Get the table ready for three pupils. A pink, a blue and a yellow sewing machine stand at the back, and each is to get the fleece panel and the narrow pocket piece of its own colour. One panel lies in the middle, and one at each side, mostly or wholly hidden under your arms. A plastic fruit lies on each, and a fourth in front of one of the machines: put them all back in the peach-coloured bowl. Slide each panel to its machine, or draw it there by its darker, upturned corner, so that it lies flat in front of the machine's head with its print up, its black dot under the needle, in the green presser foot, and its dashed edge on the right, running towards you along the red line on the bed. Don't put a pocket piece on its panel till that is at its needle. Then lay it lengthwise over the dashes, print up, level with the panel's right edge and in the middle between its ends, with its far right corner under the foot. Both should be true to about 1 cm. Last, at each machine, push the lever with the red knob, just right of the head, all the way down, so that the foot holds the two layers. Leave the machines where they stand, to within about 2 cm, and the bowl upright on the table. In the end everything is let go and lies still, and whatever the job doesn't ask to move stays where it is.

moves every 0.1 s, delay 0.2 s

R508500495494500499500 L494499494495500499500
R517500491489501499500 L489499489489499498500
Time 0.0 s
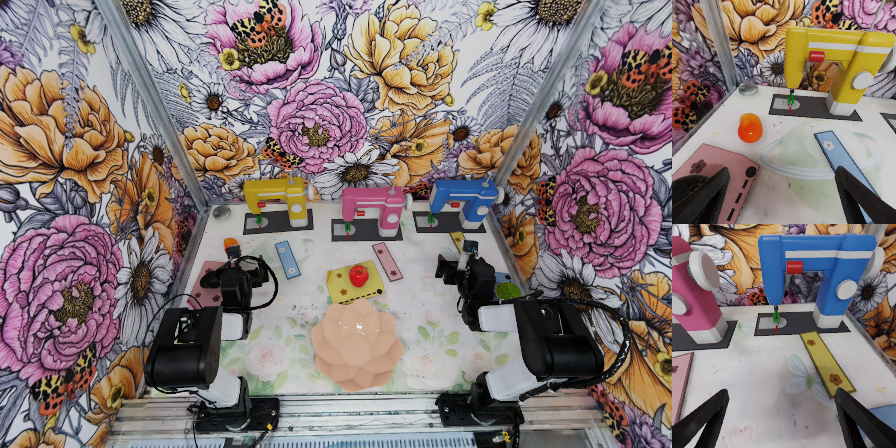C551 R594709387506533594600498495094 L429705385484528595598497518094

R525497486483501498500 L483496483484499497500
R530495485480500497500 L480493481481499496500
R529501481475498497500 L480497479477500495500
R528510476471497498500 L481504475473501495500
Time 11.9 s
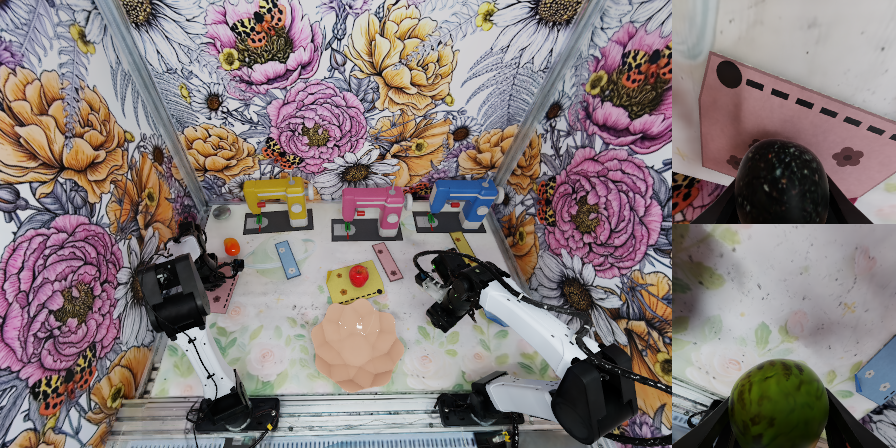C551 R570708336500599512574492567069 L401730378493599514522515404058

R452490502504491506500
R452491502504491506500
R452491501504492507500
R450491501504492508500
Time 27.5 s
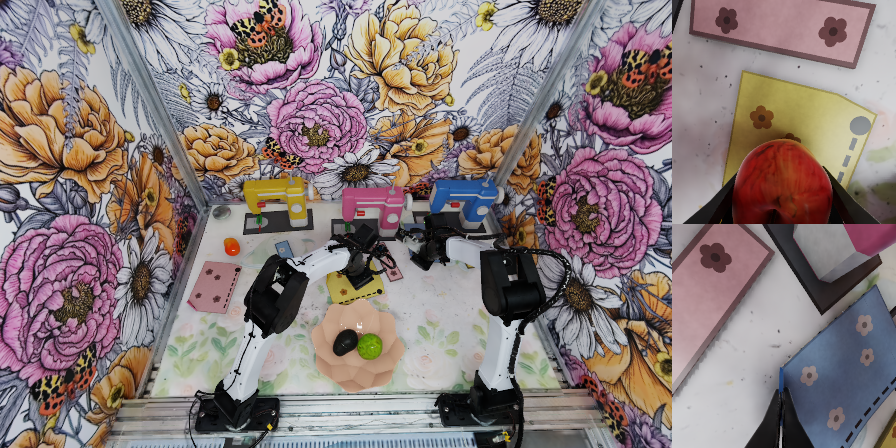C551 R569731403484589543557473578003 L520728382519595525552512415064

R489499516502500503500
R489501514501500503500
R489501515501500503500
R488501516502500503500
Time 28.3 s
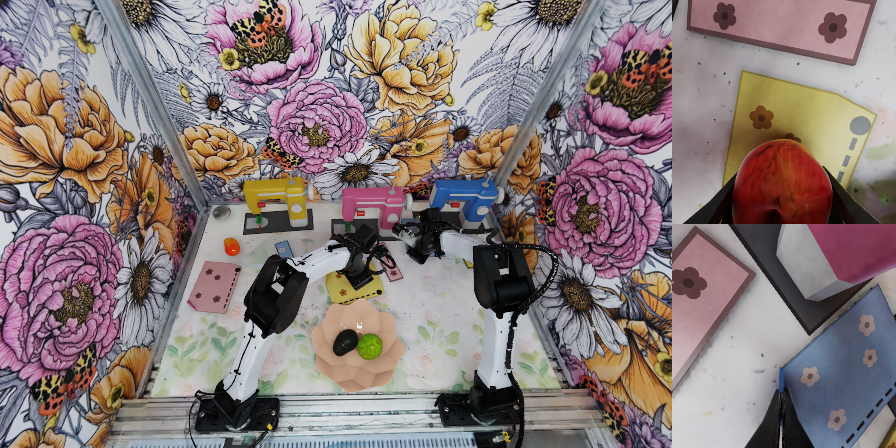C551 R568732409484589543557472577003 L520728382518595524552512415064

R491502506501500503500
R491502506501500503500
R492502506501499503500
R492501506501499503500
R493501505501499503500
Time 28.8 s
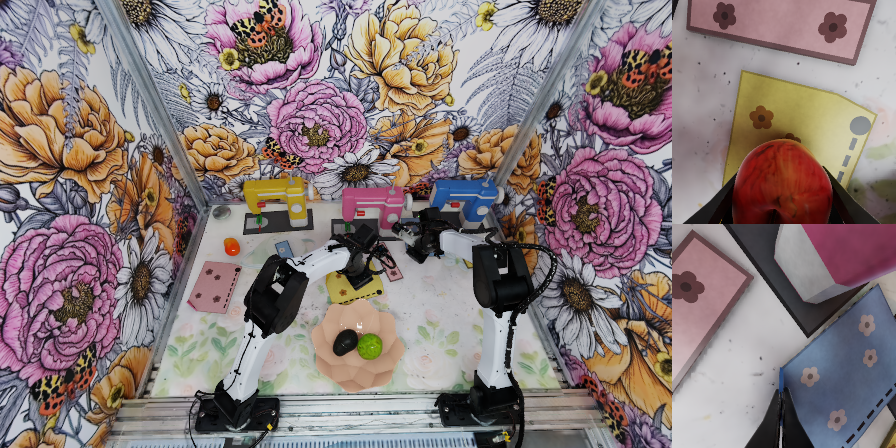C551 R567732409484589544558472577003 L520728382518595524552512415064

R495501503
R496501501
R497501500
R498501499
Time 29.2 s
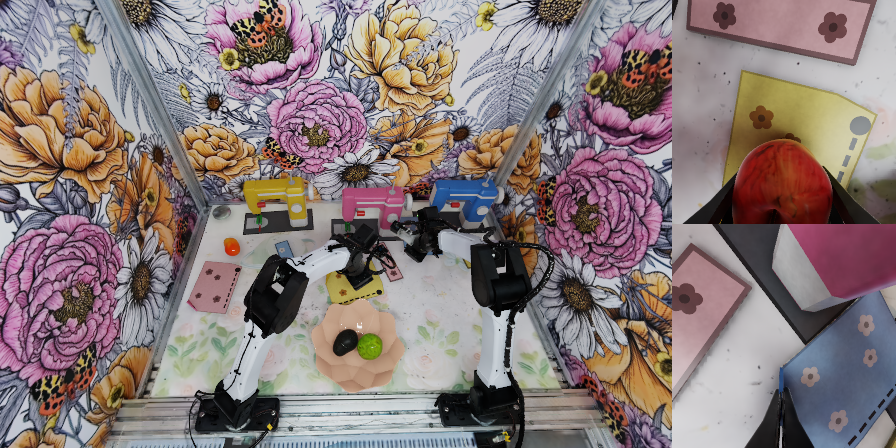C551 R566732411483588545558473577003 L520728382518595524552512415064

hold
hold
hold
hold
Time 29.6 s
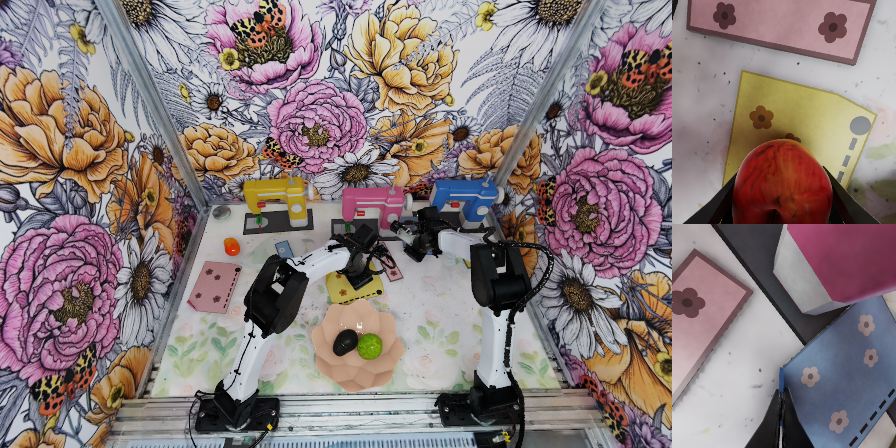C551 R566732411482588545558473577003 L520728382518595524552512415064

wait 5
L502488502503500498500
L503478503505500497500
L504464503506500496500
L504451503507500494500
L503448494505497495500
L503449485502494495500
L500459472498491496500
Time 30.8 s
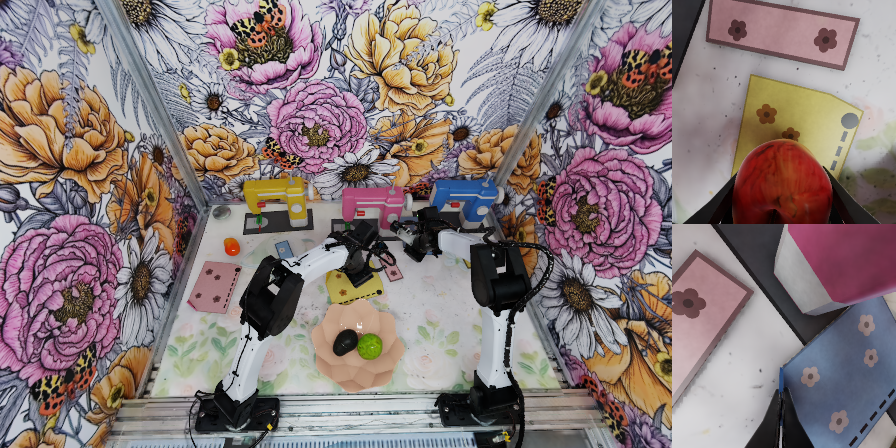C551 R566732411482588545558473577003 L520719382520594527552513416064

L499468462496488497500
L498476457495488497500
L495485453493486499500
L492491453492485499500
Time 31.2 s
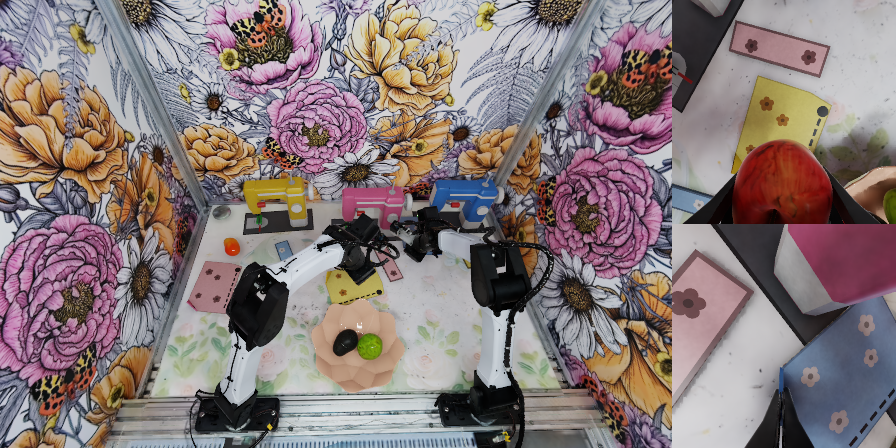C551 R566732411482588545558473577003 L520707373523594527560508420064

L492494455492484499500
L492497453492484499500
L493497454493483499500
L493498455493484500500
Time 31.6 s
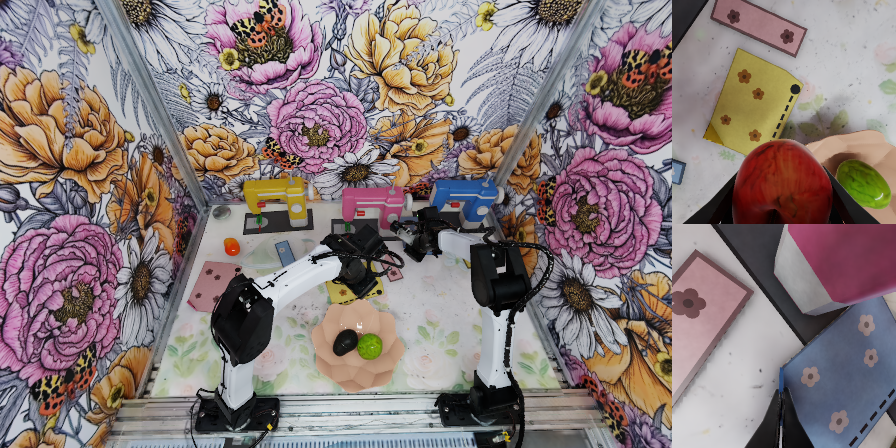C551 R566732411482588545558473577003 L518704359521595521569501428064

L492500455493483500500
L491501455493483500500
L490502456494483501500
L491503456494483501500
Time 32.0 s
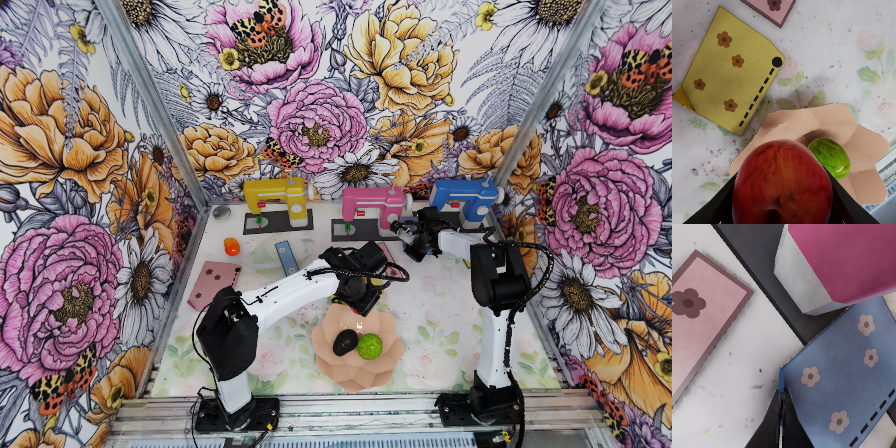C551 R566732411482588545558473577003 L517703344520597516578494438064

L491505456494482501500
L490507457494482502500
L490511457494482502500
L490515458494482502500
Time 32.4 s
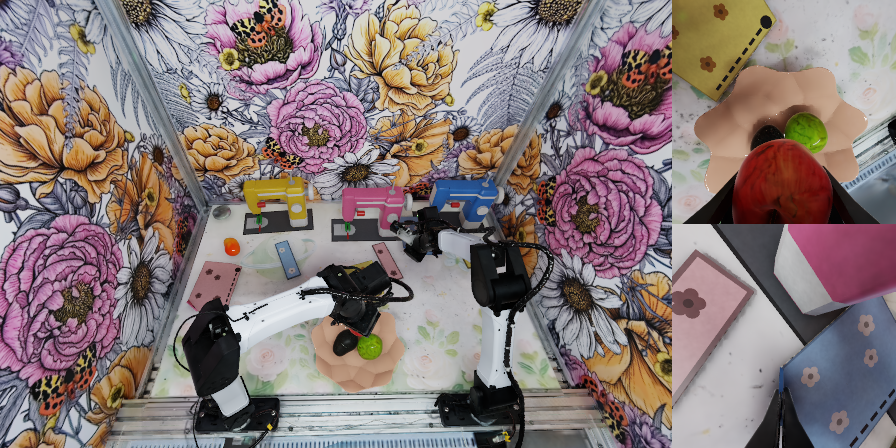C551 R566732411482588545558473577003 L515703330519598512585490449064

L490517460494483502500
L492525468496484502500
L495532475497486501500
L497539485499489500500
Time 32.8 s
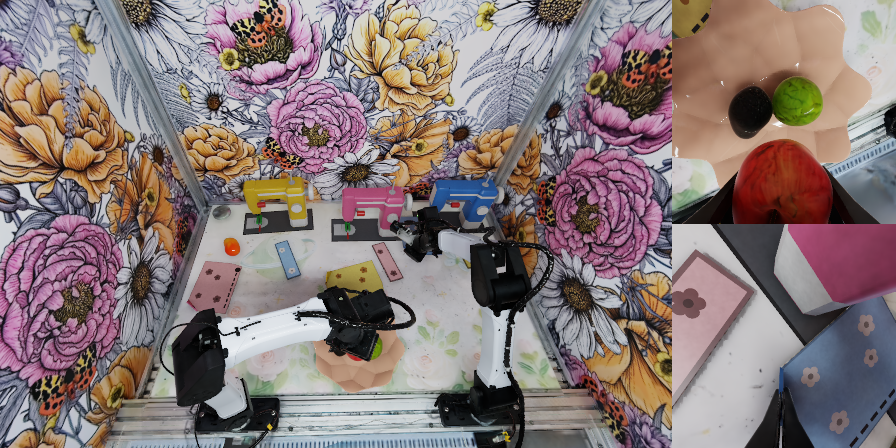C551 R566732411482588545558473577003 L512707316515599507592489461064

L500541493500493500500
L504536500502495498500
L506532502502497498500
L505525502
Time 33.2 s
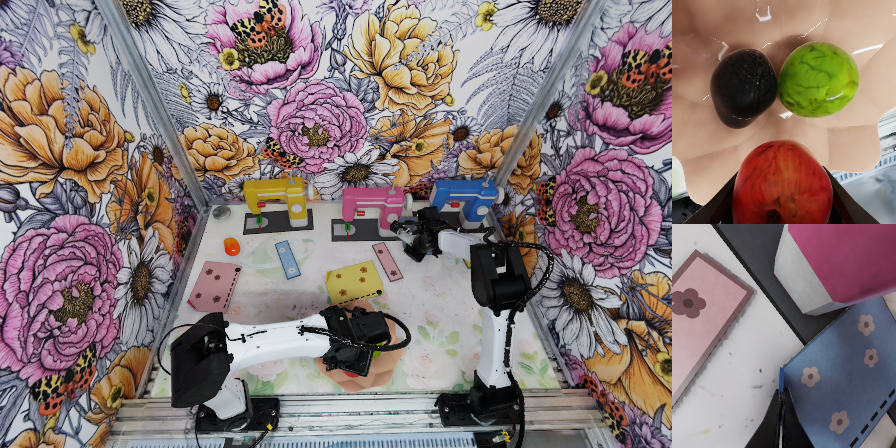C551 R566732411482588545558473577003 L510718312514599506594488469064

L503518501
L501512500502499501514
L499511499501500502514
L497511499501500503509
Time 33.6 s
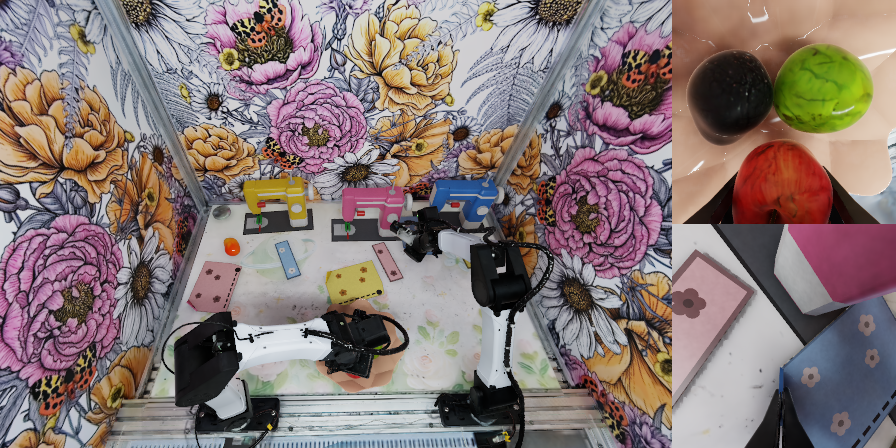C551 R566732411482588545558473577003 L512721313517598507594486470067

L495511498501500504500
R501501499499500500522 L495499499501500504500
R501501499499500500522 L496485500
R500499502500500500514 L497469501
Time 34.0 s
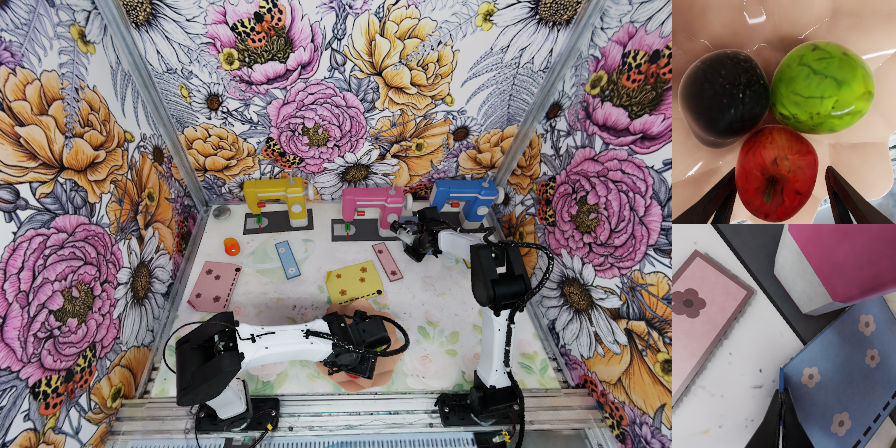C551 R566733410482588544558474577010 L512723312516599507594487470077

R500497504 L500456502
R501487501 L493453508501498499517
R502477499 L483455514501497500517
R502464496501501500519 L472467521502496502510
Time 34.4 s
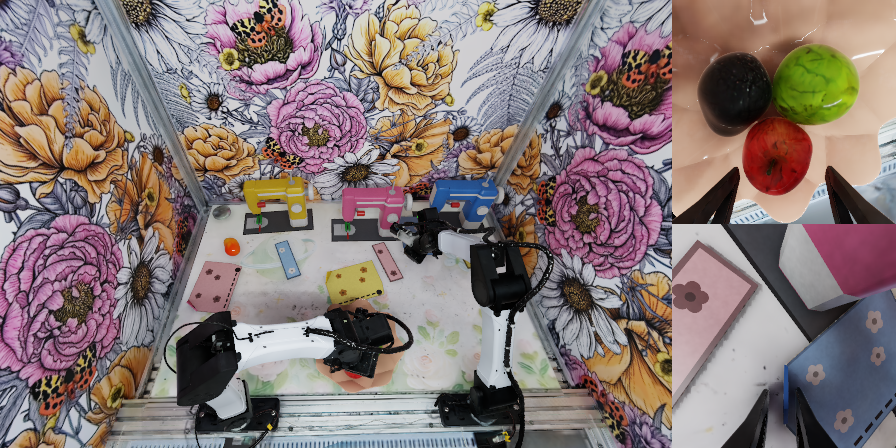C551 R566733410482588543558474577024 L513715313515599507595488470084

R501451494503501500519 L466476527502496503500
R489446497506502502529 L464484529502497503500
R477445502510504504520 L465488529502498502500
R464454506512506505517 L464491529503499502500
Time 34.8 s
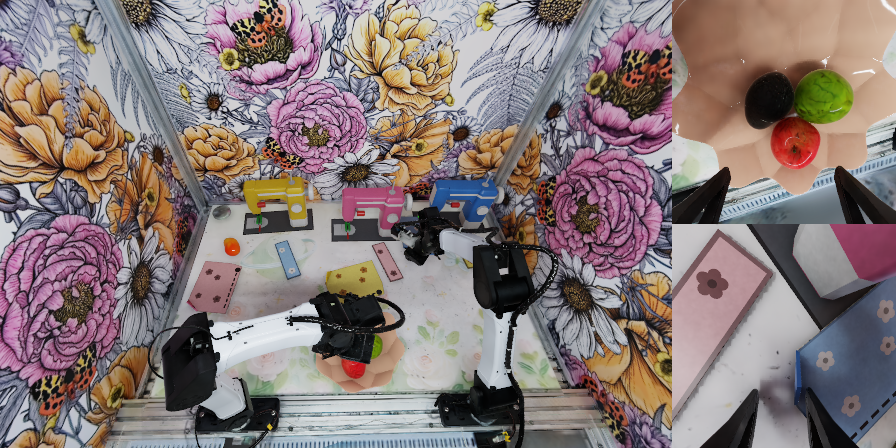C551 R566729404482591537557479579051 L504708320512599509597490477093

R459465507512508506507 L463495529503499502500
R463472508511509506500 L464497527502499502500
R464476511512511506500 L464497527502499502500
R464474515514512507500 L465497528502500502500
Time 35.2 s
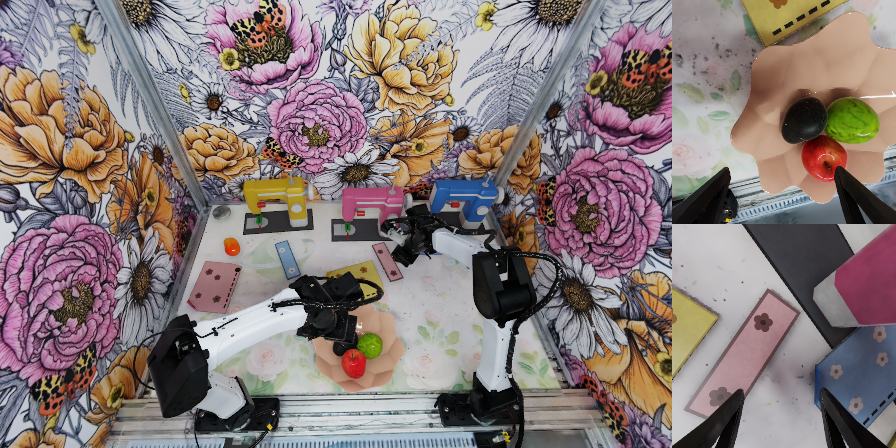C551 R552724400479590539559480578067 L494707331510599511598492483093

R464474517515512507500 L467497526503500502500
R462476518515512508500 L467497526503500502500
R461478519514512508500 L467498527503500502500
R462481519514512509500 L468497528503500501500
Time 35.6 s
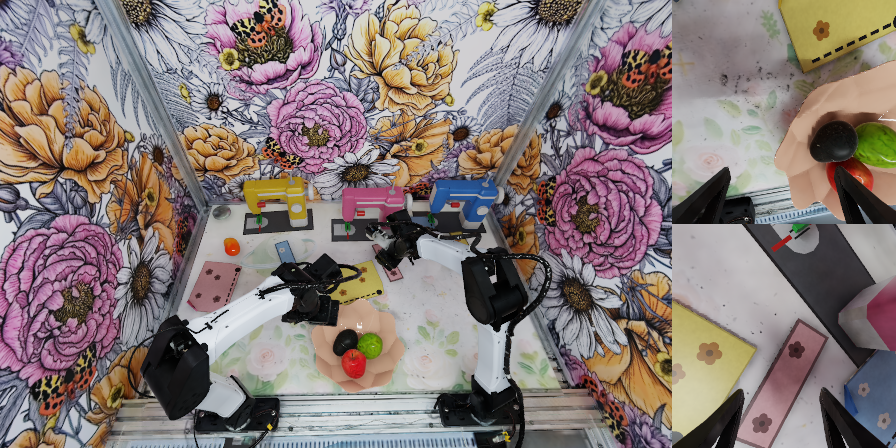C551 R539723398478587543564479574067 L483708340507599513599494489093

R460484520513512509500 L468498529503500501500
R458485522513512509500 L469498530503500501500
R458483524513512510500 L472499531503500501500
R457479525514512511500 L473499532503500501500
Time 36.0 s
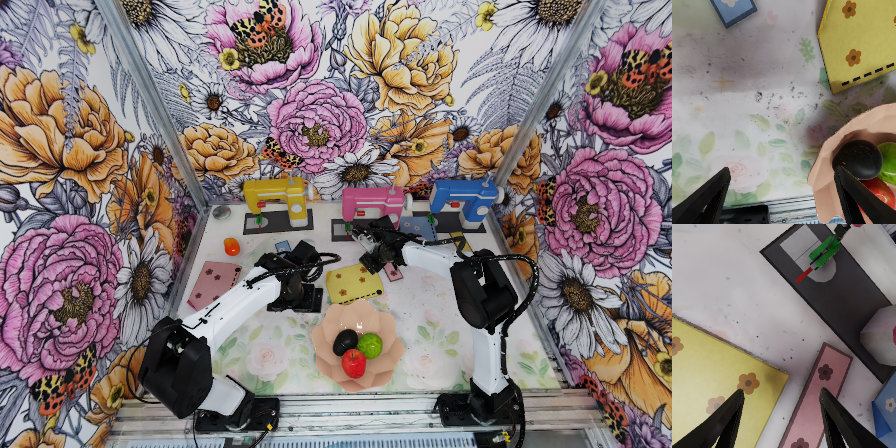C551 R526725396477586546569481570067 L471708348505599515600496494093

R456476525515512511500 L474496534505500500500
R455476525515512511500 L474493537506500500500
R454477524514512512500 L473493538506499500500
R454478523514512512500 L473493539506499500500
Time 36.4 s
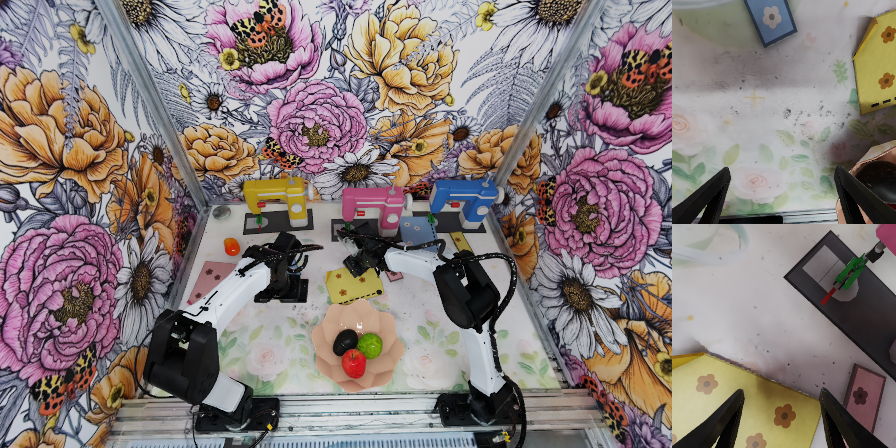C551 R513726396476583551573482565067 L461710356502599515600498499093

R455478523513512512500 L472494539505499500500
R455477523513512513500 L472493538505499500500
R454477523513512513500 L472493538506499500500
R454476521513512513500 L472493538506499500500
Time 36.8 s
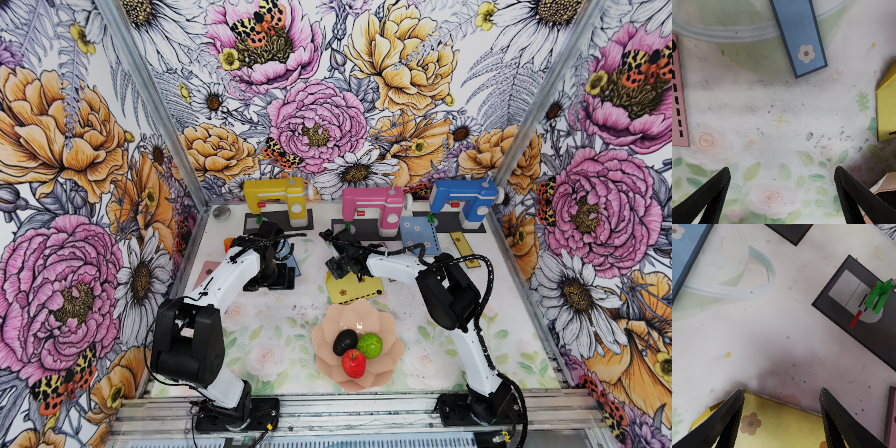C551 R499728395474580554578484561067 L451711366500599517600499504093

R454476521513511513500 L472494538506499500500
R454476519512511513500 L472494539506499500500
R455476518512511513500 L471494538506499500500
R456476517511512513500 L470493538506499500500
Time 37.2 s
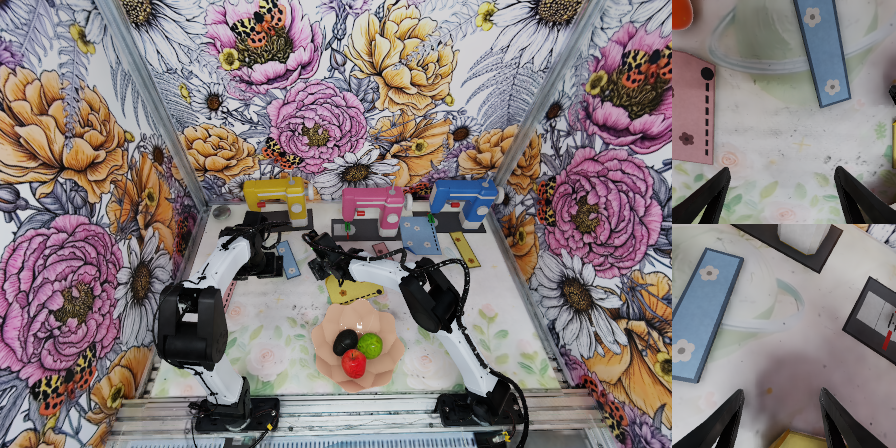C551 R485728396472575559582487556067 L442711376498598519600500509093

R458478515510512512500 L470493538506498501500
R459478514509511512500 L470493538506498501500
R460479514509511512500 L470493538505498501500
R465480513508511511500 L468494537505498500500
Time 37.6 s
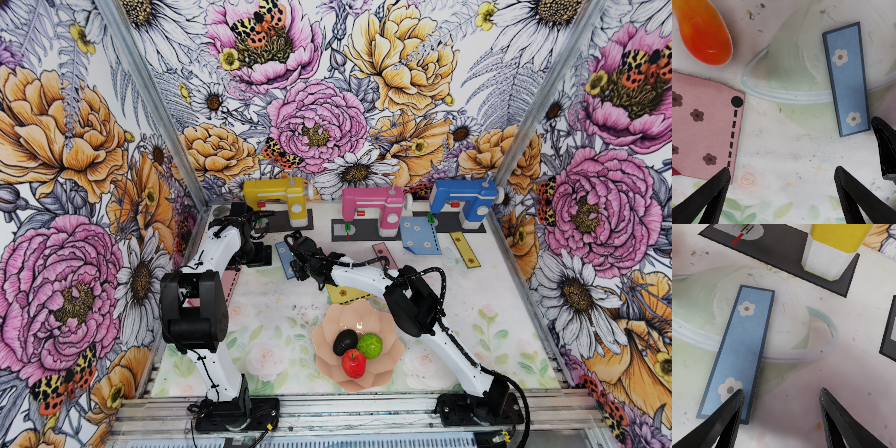C551 R470728396469570564586491551067 L432712385496598521599501513093

R469480513508511510500 L467494537505497500500
R482481512507509508500 L468495534505497500500
R494481512506508506500 L470495532504498500500
R503481513506507504500 L479494522503499500500
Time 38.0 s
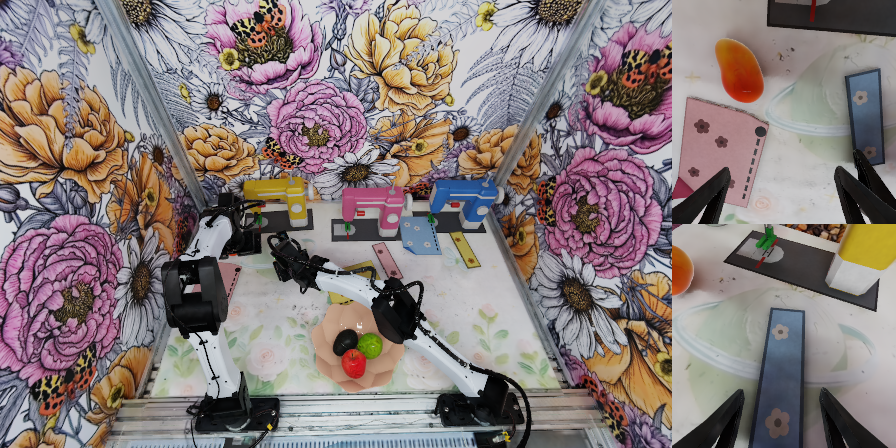C551 R458728396467566567588496547067 L421712396493597524598502519093

R502478515507507505500 L481494520503500500500
R500476517507506506500 L484494517503500500500
R499476517507506506500 L483494519
R499478514507504506500 L484495516503499500500
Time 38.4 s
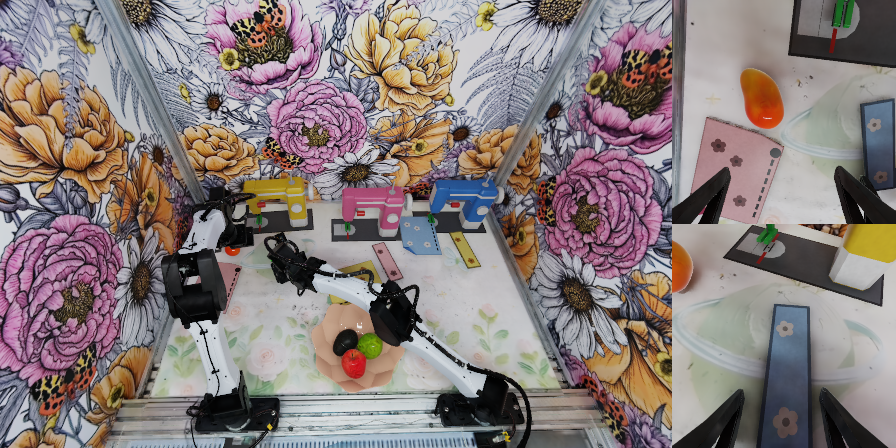C551 R459728395469567567589495546067 L415712403492596526598502521093

R500487509505503504500 L486495514
R501494505503502502500 L488495511
R500490505502501502500 L489494511
R498489504502500503500 L489494510502500499500
